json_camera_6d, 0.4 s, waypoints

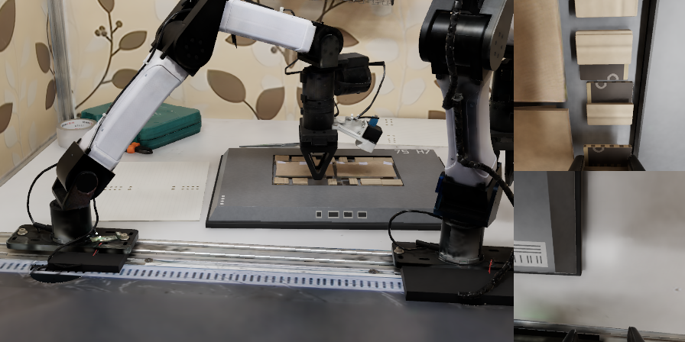R 402 11 1162, 1 93 36, 100 -2 2, 29. L 113 -1 1309, 1 93 37, -3 37 -93, 26. Camera 534, 0 -93 -37
{"right": {"position": [0.402, 0.011, 1.162], "rotation": [-0.030, -0.357, 0.934, 1.000, -0.020, 0.024], "gripper": 0.029}, "left": {"position": [0.113, -0.001, 1.309], "rotation": [1.000, -0.004, -0.031, -0.027, 0.373, -0.927], "gripper": 0.026}}

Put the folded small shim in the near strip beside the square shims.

{"right": {"position": [0.402, 0.011, 1.162], "rotation": [-0.030, -0.357, 0.934, 1.000, -0.020, 0.024], "gripper": 0.030}, "left": {"position": [0.113, 0.014, 1.314], "rotation": [0.999, 0.008, -0.036, -0.036, 0.357, -0.933], "gripper": 0.023}}
